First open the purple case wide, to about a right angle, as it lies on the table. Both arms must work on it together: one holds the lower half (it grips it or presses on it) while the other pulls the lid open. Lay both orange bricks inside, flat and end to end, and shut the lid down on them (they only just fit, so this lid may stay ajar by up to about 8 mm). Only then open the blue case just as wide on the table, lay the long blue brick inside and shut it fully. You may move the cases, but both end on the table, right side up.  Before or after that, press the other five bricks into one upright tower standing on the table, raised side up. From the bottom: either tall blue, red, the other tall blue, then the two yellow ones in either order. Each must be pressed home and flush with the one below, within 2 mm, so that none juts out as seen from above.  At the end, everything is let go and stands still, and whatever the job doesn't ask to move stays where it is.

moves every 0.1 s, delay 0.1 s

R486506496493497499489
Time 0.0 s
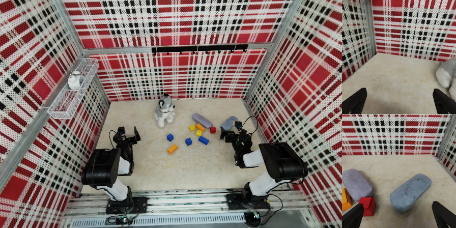C550 R588692381500522597600498501094 L429682373479504598597494521095

R473513492486493499489
R476510492487494499493
R471504495488493498488
R468503497488492498489
R461502497488490498494
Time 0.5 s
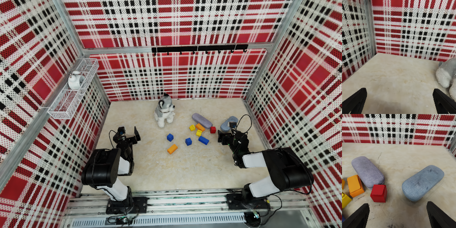C550 R579696378491536593599497510076 L429682373479504598597494521095

R460499497489490498493
R459498497490490498493
R460496498491490498500
R459496498491490498495
R459496498491490498495
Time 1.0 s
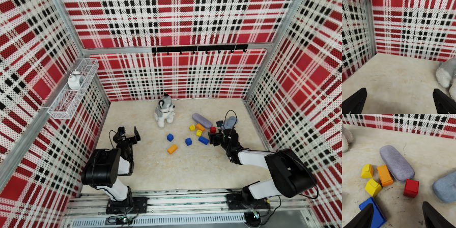C550 R561697376477548584596497528065 L429682373479504598597494521095

R459498498491490497500
R458503497489490497500
R458507496488489496500
R458508495488489496500
R457507495489489496494
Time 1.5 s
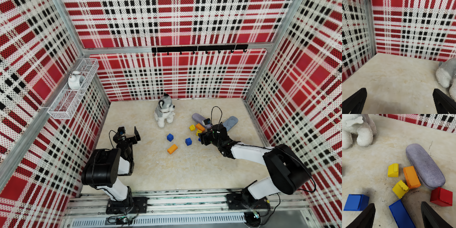C550 R544696375467558574590497543062 L429682373479504598597494521095

R455508494489488496494
R455508494489488496500
R455509494489487496500
R455509494489487495500
R456510493490487495500
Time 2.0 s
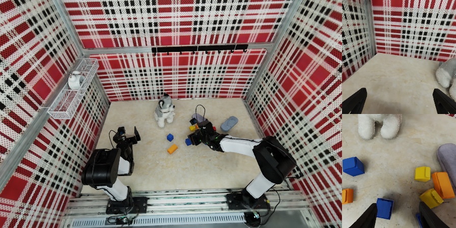C550 R527699373460569561582498557057 L429682373479504598597494521095

R456511493491487495500
R460511494492488495500
R465509495494489496500
R471507496495491497500
R481504496496494498500
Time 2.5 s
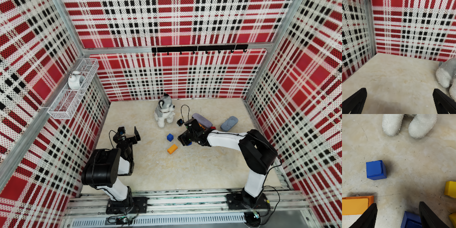C550 R511703372456576548573499568057 L429682373479504598597494521095

R482501498498495499500
R483499499499495499500
R482498501500495500500
R482498501500495500500
R484498501500496500500
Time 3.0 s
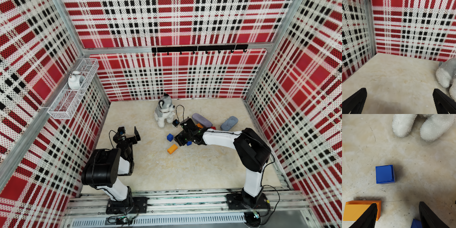C550 R506704372455578544570500571057 L429682373479504598597494521095

R485498500500496500500
R485498500500496500500
R486498500500496500500
R488498500500497500500
R491499500
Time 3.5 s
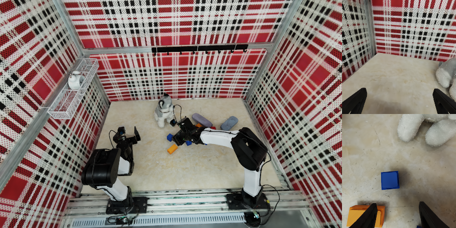C550 R502704372454578544568499573057 L429682373479504598597494521095

R493499499
R493499500
R493499500
R493499500
R494499499
R497499499
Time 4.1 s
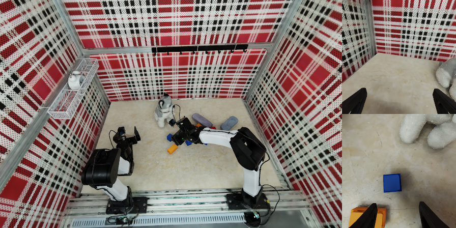C550 R501704372454578543568499574057 L429682373479504598597494521095

hold
hold
hold
R494507503500497501500
R488514506500494501500
R485518509500494501500
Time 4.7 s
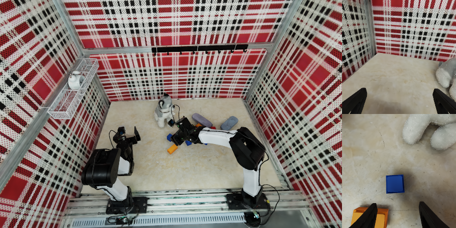C550 R500705372453578541566500575057 L429682373479504598597494521095

R486516510501496501500
R489508510502498502500
R490503511503500503500
R491501510503500503500
R492502510502500503500
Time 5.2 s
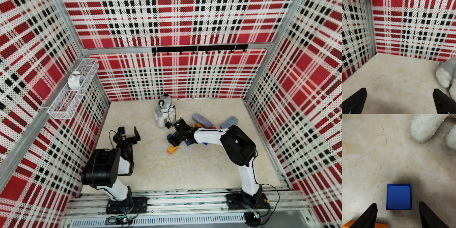C550 R496712374452579538562500578057 L429682373479504598597494521095

R493502507
R494502507
R494502508
R494501507
R495500507502501502493
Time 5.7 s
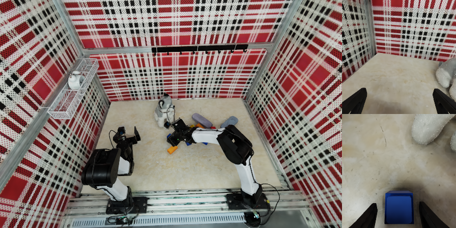C550 R494715375452579538562501578057 L429682373479504598597494521095

R496500506502501502493
R496498505502501502491
R497498505502501502494
R497497504
R497497504
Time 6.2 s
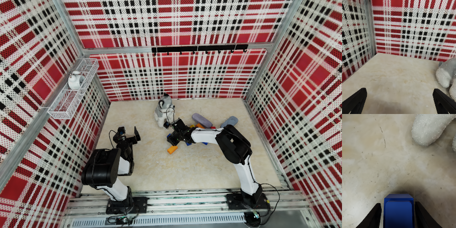C550 R493716376451579538562501578045 L429682373479504598597494521095

R498497504
R498497504
R498498503501501501460
R499499502501501501460
R500500501500501500470
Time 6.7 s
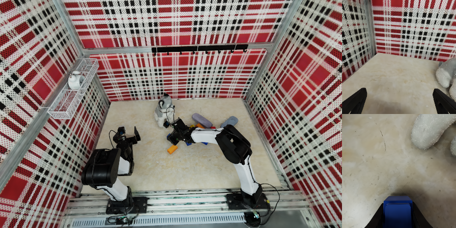C550 R492715377450578539562500578031 L429682373479504598597494521095

R501502500500500500470
R501501500500500500470
hold
R502501499
R502501499
R502501499
R502501499
R502502499
R502502499
R502502499
R502501499
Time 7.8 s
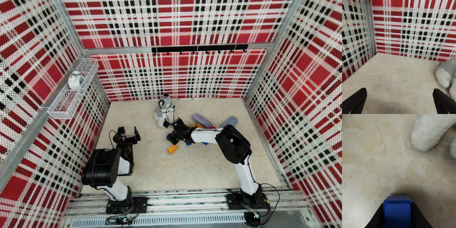C550 R492715377450577539562500578031 L429682373479504598597494521095

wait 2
R503488497498500498490
R506476495497500497490
R507461495498501498490
R507446496500502499490
R512434494503507503490
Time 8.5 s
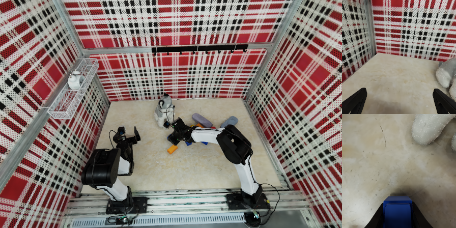C550 R494713375453580536562501578031 L429682373479504598597494521095

R517428491506511505490
R526442483505514504490
R533463474502515501490
R532482475500514499490
R534492474499514499490
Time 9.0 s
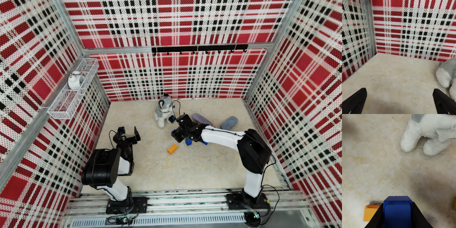C550 R501694370454576546571500571031 L429682373479504598597494521095

R535493474500515500490
R532490476502514502490
R530489478504514503490
R529492479504515504490
R526495481504514504490
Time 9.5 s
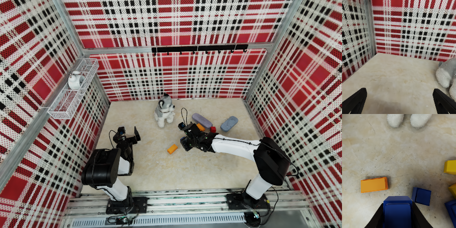C550 R515697358463579550580500559031 L429682373479504598597494521095

R525502482504513504490
R523506483505512505490
R519506486505511504490
R514509489505509505490
R509507494506508506490
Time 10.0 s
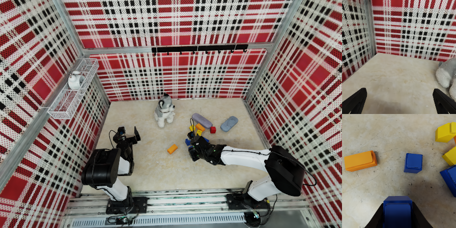C550 R527704348470579553587500549031 L429682373479504598597494521095

R506505497506506506490
R503503500505505505490
R498500504505504505490
R498501504504503504490
R499504503503502502490
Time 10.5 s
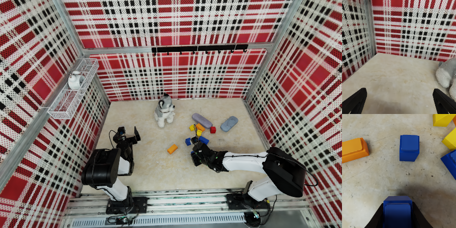C550 R530710345470577556589502545031 L429682373479504598597494521095

R500505502
R500505501502502500490
R501504501502502499490
R502504501
R503505500501502498490
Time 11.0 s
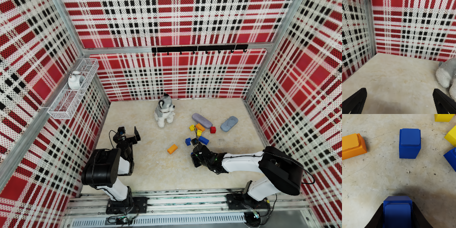C550 R530713344470577556589502545031 L429682373479504598597494521095

R503505500
R501502501
hold
R501500502501501499525
R501500501501501499525
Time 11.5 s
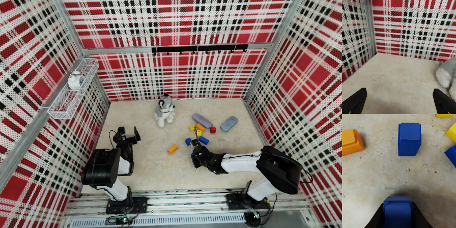C550 R531715344471577556590501544032 L429682373479504598597494521095

R501500501501501499522
hold
hold
hold
hold
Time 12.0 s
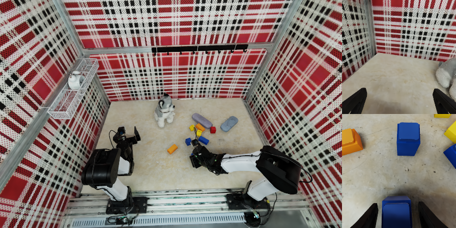C550 R531715344472577557590500544054 L429682373479504598597494521095

hold
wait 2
R505490497498500498500
R510480493496500495500
R509467496495502496500
R505456503495504499500
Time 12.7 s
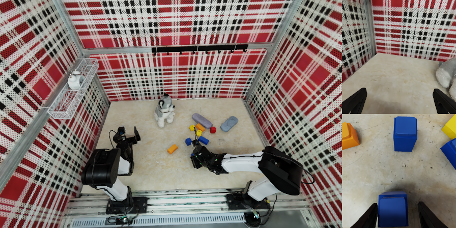C550 R533713343475579555590498543054 L429682373479504598597494521095

R505465512492509500500
R510480516488513499500
R515493518485516498500
R515501518483517498500
R515503517482518498500
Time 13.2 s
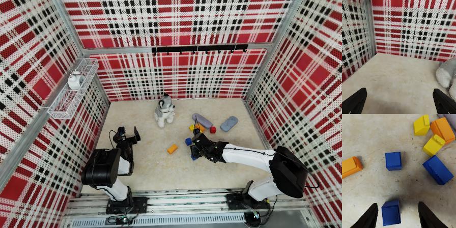C550 R533701351482582554595501530054 L429682373479504598597494521095

R514501519482519499500
R514500519482521500495
R515501519482521500495
R516502518482522500500
R516503517482523500500
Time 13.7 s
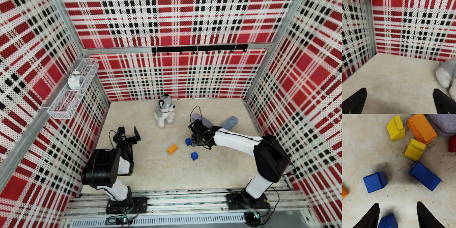C550 R536701363496591542600503504050 L429682373479504598597494521095

R516503517482524500500
R516504516482524499500
R515504515483523499500
R514504511484521500500
R513503506486517500500
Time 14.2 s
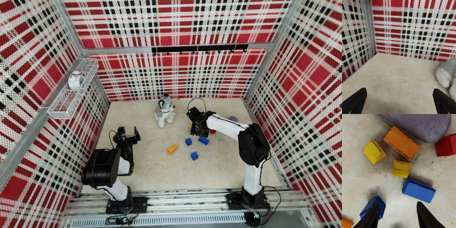C550 R539702376507596528597501474050 L429682373479504598597494521095

R510500502489513500500
R508498500492509501500
R505497500494506501500
R505497500495505501500
R504497502496505501500
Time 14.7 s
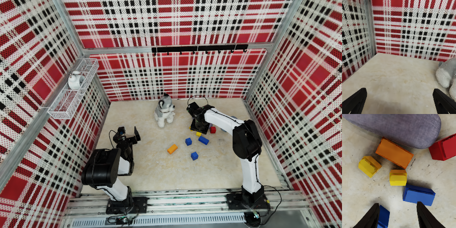C550 R541702381509597522592500461050 L429682373479504598597494521095

R504498502496505501500
R504498503496504502500
R504499501496503501500
R505499499495502501500
R504500496495502501500
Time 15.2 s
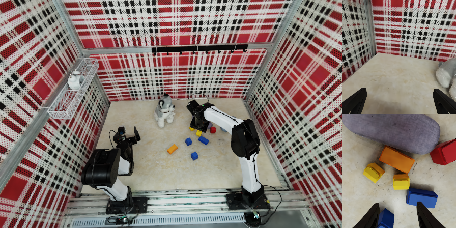C550 R541701384509597522590501457050 L429682373479504598597494521095

R504500495495501501500
R504501495495501500500
R504500495495501500500
R504500496496501500500
R503501496
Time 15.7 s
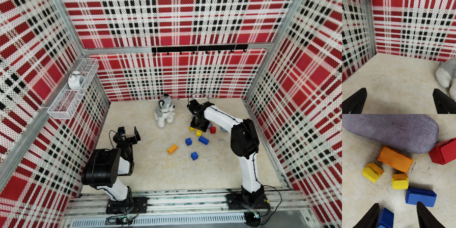C550 R541701384509598520590500456050 L429682373479504598597494521095

R501501497
hold
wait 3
R500510505501498501500
R502520509502496501500
R502520508502496501500
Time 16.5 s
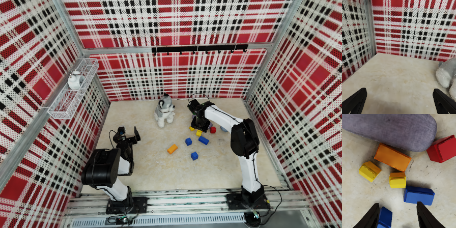C550 R542701383509598518590500456050 L429682373479504598597494521095

R504525506500497500500
R502524505
R501520504
R502519502
R502517502
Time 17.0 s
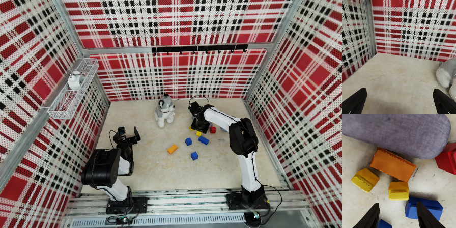C550 R543709385508598518590501457050 L429682373479504598597494521095

R502516502
R502515501
R503514500
R503514500
R503514500
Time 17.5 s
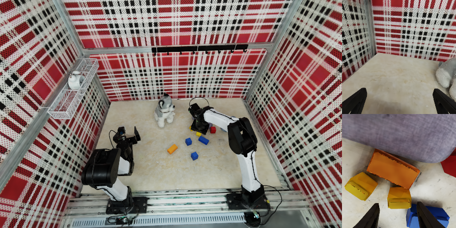C550 R543712386508598519590501457050 L429682373479504598597494521095

R503513499
R503512499
R502509498499498499494
R502508499499498499494
R502507498
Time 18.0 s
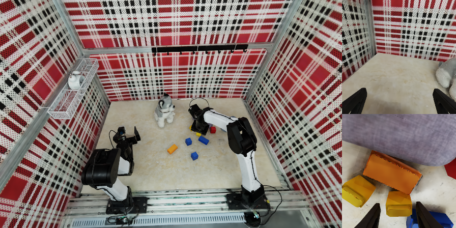C550 R543715386508598519590501457046 L429682373479504598597494521095

R502506498
R502505499
R502504499
R502504498500499499460
R502504498499500499460
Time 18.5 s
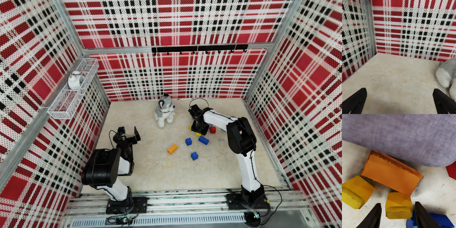C550 R543715386508598519591501458038 L429682373479504598597494521095

R502503499500500499470
R502503499500500499470
R502502499500500499470
R502502499
R502502499
R502503499
R502502499
R502502499
R502502499
R502502499
R501502499
R504490494497500498490
R506478489495500497490
R504465493496498498490
R500453499499496499490
R494455506501490501490
